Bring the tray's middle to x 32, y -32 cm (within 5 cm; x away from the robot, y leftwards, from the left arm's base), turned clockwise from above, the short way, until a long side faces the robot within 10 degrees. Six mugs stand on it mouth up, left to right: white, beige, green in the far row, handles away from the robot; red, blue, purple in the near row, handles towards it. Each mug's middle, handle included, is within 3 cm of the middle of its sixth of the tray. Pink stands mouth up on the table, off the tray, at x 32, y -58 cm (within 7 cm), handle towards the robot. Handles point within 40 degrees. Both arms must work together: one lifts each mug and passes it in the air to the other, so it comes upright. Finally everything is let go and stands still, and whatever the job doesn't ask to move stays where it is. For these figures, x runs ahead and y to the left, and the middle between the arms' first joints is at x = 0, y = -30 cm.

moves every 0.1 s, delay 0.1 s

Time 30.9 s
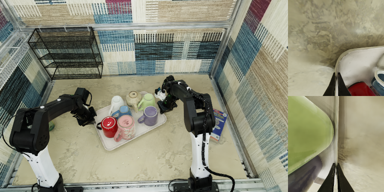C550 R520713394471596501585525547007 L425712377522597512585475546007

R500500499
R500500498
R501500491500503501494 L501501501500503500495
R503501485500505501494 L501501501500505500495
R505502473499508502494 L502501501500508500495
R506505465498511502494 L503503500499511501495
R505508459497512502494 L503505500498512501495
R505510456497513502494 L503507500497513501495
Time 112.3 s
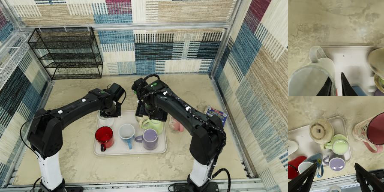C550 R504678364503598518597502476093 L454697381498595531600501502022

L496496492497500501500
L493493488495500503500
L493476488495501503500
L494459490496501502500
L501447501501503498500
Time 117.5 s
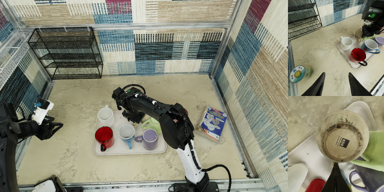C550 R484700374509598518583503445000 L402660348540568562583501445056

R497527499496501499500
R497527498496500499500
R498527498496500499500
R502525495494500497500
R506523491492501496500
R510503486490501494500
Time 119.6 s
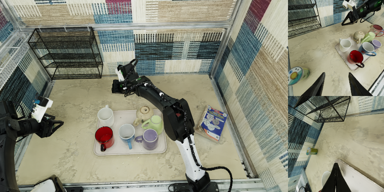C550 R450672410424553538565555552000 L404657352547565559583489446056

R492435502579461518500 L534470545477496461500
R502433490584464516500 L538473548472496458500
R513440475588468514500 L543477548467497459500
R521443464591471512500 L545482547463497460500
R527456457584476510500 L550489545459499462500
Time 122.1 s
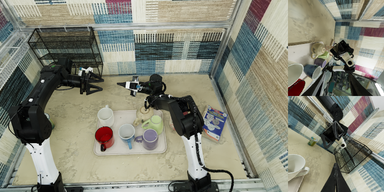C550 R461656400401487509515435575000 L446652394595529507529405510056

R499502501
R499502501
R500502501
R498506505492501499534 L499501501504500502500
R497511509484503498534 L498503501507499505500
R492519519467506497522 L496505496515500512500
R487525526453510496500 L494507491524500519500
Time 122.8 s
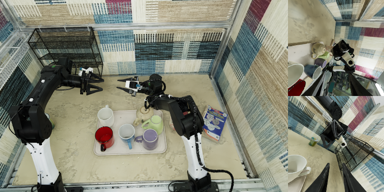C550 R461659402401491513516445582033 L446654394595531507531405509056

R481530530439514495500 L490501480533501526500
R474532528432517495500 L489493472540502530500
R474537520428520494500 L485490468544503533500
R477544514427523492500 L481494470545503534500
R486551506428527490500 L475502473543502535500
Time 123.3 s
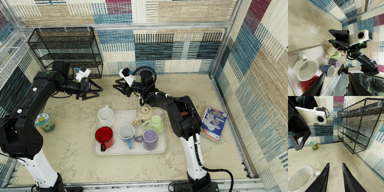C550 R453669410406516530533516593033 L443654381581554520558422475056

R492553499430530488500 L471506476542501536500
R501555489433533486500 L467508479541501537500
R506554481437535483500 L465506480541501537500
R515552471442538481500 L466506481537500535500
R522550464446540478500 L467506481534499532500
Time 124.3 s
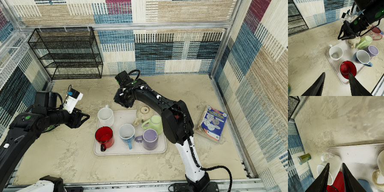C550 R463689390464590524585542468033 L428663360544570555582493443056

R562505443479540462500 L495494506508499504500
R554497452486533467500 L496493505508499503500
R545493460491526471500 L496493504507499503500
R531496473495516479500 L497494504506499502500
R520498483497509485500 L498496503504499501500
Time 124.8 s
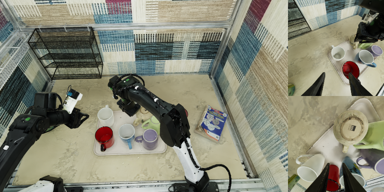C550 R478685375502599515573509433033 L427661361542569559583498444056

R512503490498504489500 L499499502
R507504495498502492500
R503506497498500494500
R502507497498499495500
R501507497498499495500
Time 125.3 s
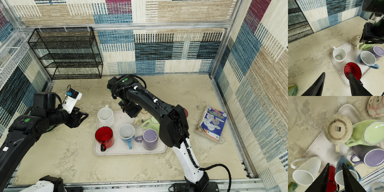C550 R481684373508599514570505429033 L427661361541568561583500444056

R501507497498498495500
R501506498499498496500
R501504498499499497500
hold
hold
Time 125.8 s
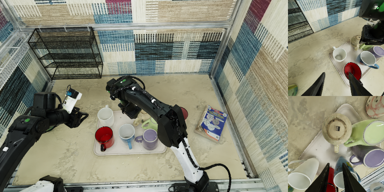C550 R481686372512598513571501429033 L426661361541568561583500444056

hold
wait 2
R496501504502499502500 L503500498497500497500
R494503506503499503500 L505501496494500495500
R493514510504499504500 L511497499486499487500
R494524512504499504500 L517492502479498481500
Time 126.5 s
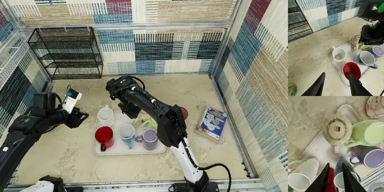C550 R480687373511598514571502429033 L428662360544568558583495444056

R498534511503499503500 L520483513473496474500
R500535513504499504500 L520477520469493470500
R504535513503499504500 L518476525465491468500
R505534513503499504500 L518478525462490466500
R507525512503500504500 L515481525460490466500
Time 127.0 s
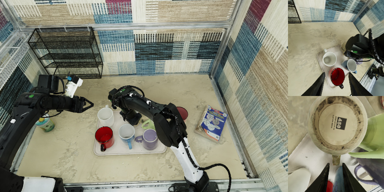C550 R482705373514598511572498431033 L434654372562568540578452460056

R506521509502500503500 L513482525458490466500
R503511506502500503500 L510484527457489465500
R501504506502500503500 L507485528457489465500
R501501505 L502489529459490467500
R502499503 L498491531461490469500
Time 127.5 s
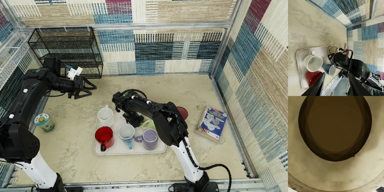C550 R484711375513598512572499430033 L437650387582554522555416501056

R502500502501500502467 L496495527469492476500
R503500502500500501467 L494498522476494481500
R502499501500500502485 L496498511484496487500
R504499500499500501485 L497497505489498491500
R507496496498500499485 L497497501492499494500
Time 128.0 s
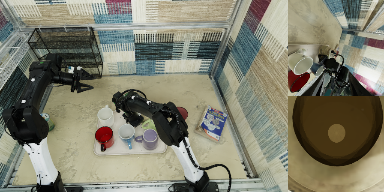C550 R483711375512598513572501431016 L436650396589542517537411525056

R510493492496500497490 L497498501494499495500
R510477491495500497490 L497501501494499495500
R511461490495500497490 L497502501494499496500
R493450503499494505490 L497503501494499496500
R474444519506489514490 L497503501495499497500
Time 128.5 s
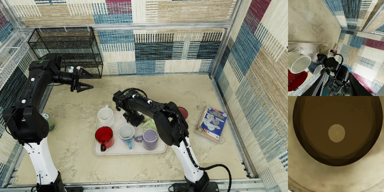C550 R484706374512599509573497432016 L436649396590540516535410528056

R454456535513479524490 L498502501497500498500
R442469545517471531490
R437475553523463534490 L500498499
R433472559529458537490
R434460561538455537490
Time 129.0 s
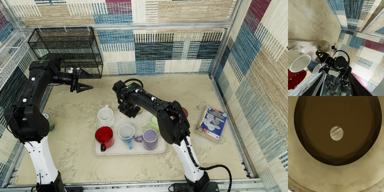C550 R470702385479597516587526458016 L435650396591539515533411531056

R433446563545453537490
R437433558553452536490
R441420554559452535490
R449409548568453533490
R456396543574454532490
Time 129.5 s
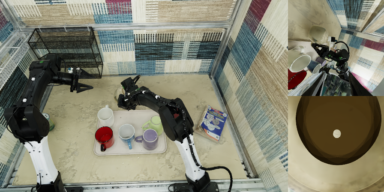C550 R457700401439574528579558518016 L435650396591539515533410530056

R465387533581456530490
R473379523587457528490
R483378509593460526490
R491377496597462524490
R501382482600465521490 L500499500
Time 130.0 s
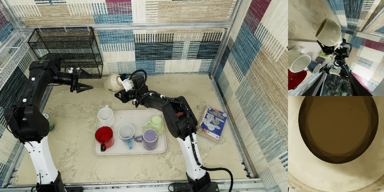C550 R454686410412534533544533584016 L435650396591539515533410530056

R508385471601469519490 L500499501
R514400466593474516490 L502499505502499500500
R517414463583479514490 L504498508504498500500
R514429467564485512490 L515501505503497500500
R511442473547489510490 L525504498
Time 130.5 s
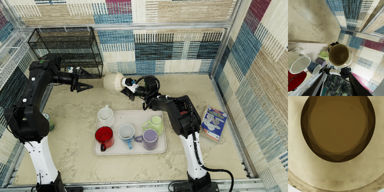C550 R460670406402500519517459590016 L435651398591538517532410530056

R505449479533493509490 L531502489501499501500
R503454484524495508490 L534498485502501501500
R501458487519496507490 L523497489
R501460489515497506490 L513499494
R501462490513498506490 L506499499
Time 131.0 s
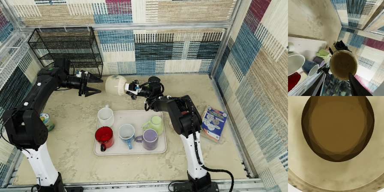C550 R461667403401494513514444582016 L446653392592537514532410531056

R501462491512498506490 L503499500
R501463492512498506490 L502497500
R501467493510499505490 L502497499
R501476496507499504490 L502497499
R500486499503500503490 L502497498
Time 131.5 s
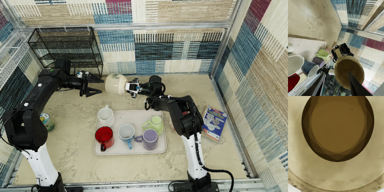C550 R462658400401489510515436576016 L446653393591538515532410531056

R499496502 L501497499
R499501503 L502498499
R499503504
R500504504 L502502500
R499505503
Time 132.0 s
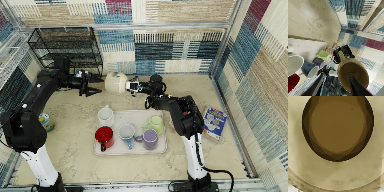C550 R462656400401487509516435574016 L446652392591539517533410530056

R499506503
R499506503
R500506503
R500506503
R500506503
R500506502
R499505502
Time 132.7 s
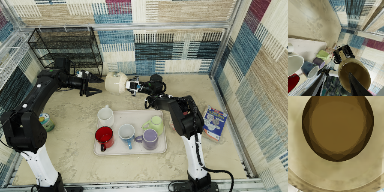C550 R462656400401487510516436575016 L446652392591539517533410530056

R499505501
R500505501
R500504501
R500504500
R499503500
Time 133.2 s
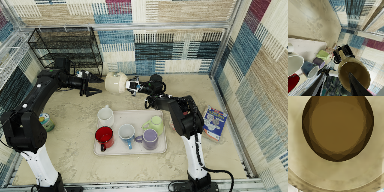C550 R462656401401487511516436575016 L446652392591539517533410530056

R500502500
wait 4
L501499501
L502498502
L512496502502499501500
L522494501503499501500
L532499494
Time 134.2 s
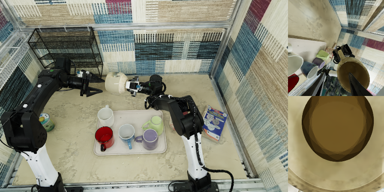C550 R462657401401487511516437576016 L449653392591539516533411530056

L536501487502500501500
L527500487501500500500
L519498492
L508497499
L504495500
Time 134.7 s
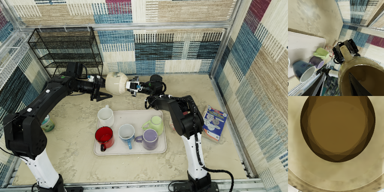C550 R462657401401487510516436575016 L460656387591540514534412532056

L503491501503500500500
L503491500503500500500
L503491500503500500460
L503491500503500500460
L502492500503500500463
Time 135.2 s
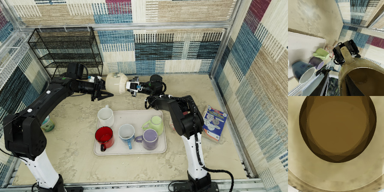C550 R461657400401488508514436575016 L460655387591540515534411530017

R500498503 L501496498500500500483
R500498503 L501496498501501500491
R500498504 L501495499502501499491
R501498504 L501496499502501499491
R501498504 L501496499
R501498504 L501496499
R501499504 L501496499
R500498503 L501496499
R500499503499502500531 L501496499
R501499503499502500531 L501496499
R503498499501500500523 L499497497500502499491
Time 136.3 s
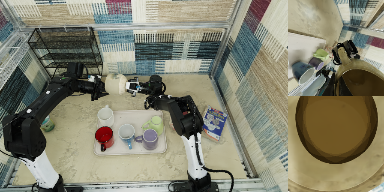C550 R462656403402486514520438576045 L460656387590541516535412531009

R503500488504494499500 L498497495500503499492
R515503485505493498500 L491496496499503499492
R526505483505493498500 L484495496498502498492
R532511486503495496500 L480499502499500502492
R535514493500497494500 L477503509501497505492
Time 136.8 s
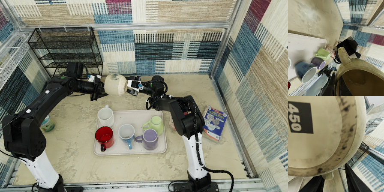C550 R466657402402486516521441578045 L459655386590542514538411525009

R537511502495501492500 L483518513507497517492
R538509507490504490500 L490534515511497528492
R546506506485507488500 L500544515518501540492
R553506504482509486500 L508549514523506548492
R563509497479511485500 L507547513526510554492
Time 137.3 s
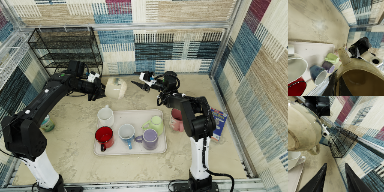C550 R486652412407494536534450580045 L459662386573565521565425509009

R567512491477512486500 L501543514528512557492
R566520478474511486500 L492532516530513559492
R563525469473510487500 L487522517531514560492
R558530456471508488500 L489510516530514555492
R555531446471507490500 L493501514529513551492
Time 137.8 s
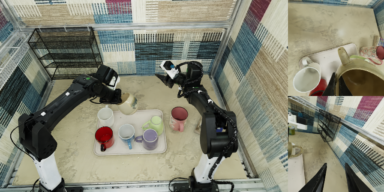C550 R519647412426518564556465575045 L467671383528589535593484467009

R548534434470506492500 L496497513523509539492
R542534426470505494500 L497496513518505529492
R533535416469504496500 L493498516512499518492
R526534411469503498500 L490500518509496512492
R515535403469502501500 L487502520507493508492
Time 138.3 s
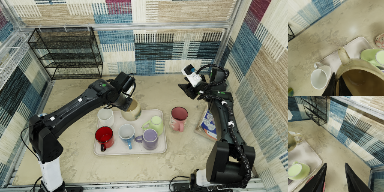C550 R544650389449547572573480565045 L471669381509587548585519450009

R507534400469501503500 L489503519506493506492
R497530405473499505500 L490503518505492505492
R490524414478498506500 L490503518505493504492
R483518436485495508500 L490504518505492504492
R480513455491493509500 L492503515504493504492
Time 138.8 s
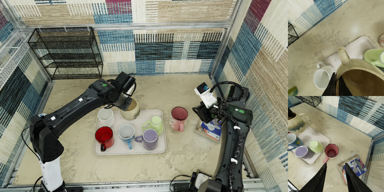C550 R554655358465568564584493553045 L470670382505587549584523451009

R479510475495490509500 L493500513504494502492
R479509486497489509500 L495497510503495500492
R479506493499488509500 L496496505503497499492
R480504495501488509500 L499497502
R480503496502488509500 L501498500
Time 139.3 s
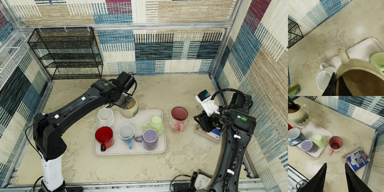C550 R554656353467572561586496552045 L468670386501585553586526457009

R480503497502488509500 L501499498
R480500498503489510500 L500500497
R482496500504490509500 L500500497
R484493501504492509500 L500500497
R487492501504494507500 L500500497
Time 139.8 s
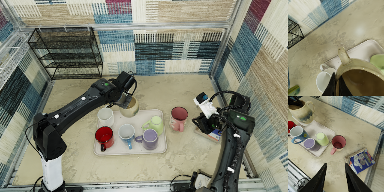C550 R551659351461572558582499557045 L468670386501585553586526457009

R490493501503496506500 L500500497
R492494501503497505500 L500500497
R495496501502498504500 L500498498
R497497501 L500497499
L500496499
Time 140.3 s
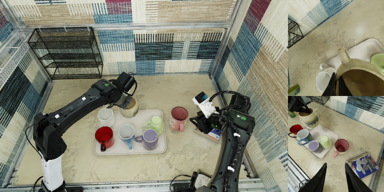C550 R549657352454567558579502561045 L468671386500585552586526457009

L500496499
L500497499
L500498499
hold
hold
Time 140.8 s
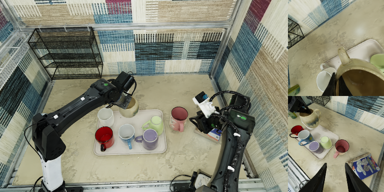C550 R548657352454567558579502561045 L468670385501585553586526457009

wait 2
R501500500500501499510 L498502501499498502492
R502501500500501499510 L495502502500495503492
R502501500500501499506 L500506507502493503492
R502501500 L506510513504492502492
L509523515505494502492
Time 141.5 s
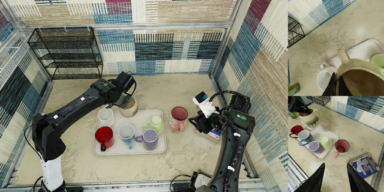C550 R548657352454567558579502561055 L467670386499584554588526461009

L512538515504496501492
L509552511502497502492
L505560508500498504492
L503557505499498504492
L502553505499498504492
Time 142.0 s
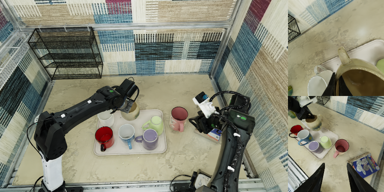C550 R549657352454567558580502560055 L468684387497584554589528463009

L502541505500498504492
L502533505501499503492
L502527505501499503492
L501526504500499503492
L500523503500499504492
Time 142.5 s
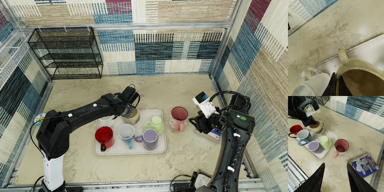C550 R549657352455567558580501560055 L468693387497584554589527463009

L499522502499499505492
L498522501499499505514
L498520501499499505514
L498519501499499505511
L495521499497498507500
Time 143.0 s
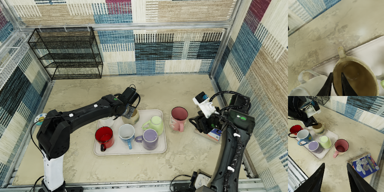C550 R549657352455567558580501560055 L470693388499582557589526464022

L493523496495499508500
L493523495495499507500
L494520494495500506500
L496512495496500504500
L494504491495500505500
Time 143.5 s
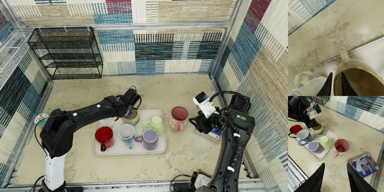C550 R549657352455567558580501560055 L468697388494584555588530464022

L492500488494499506500
L498481489496499504500
L504463491
L515457494500502497500
L523458495500504493500
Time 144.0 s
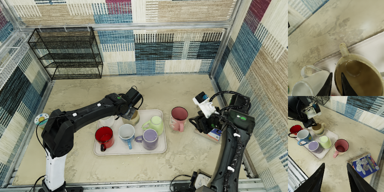C550 R549657352455567558580501560055 L470690385491585552587532463022

L533473485497510490540
L544484475493516487540
L557490460489523484540
L567486450489528481531
L566479449491528481521
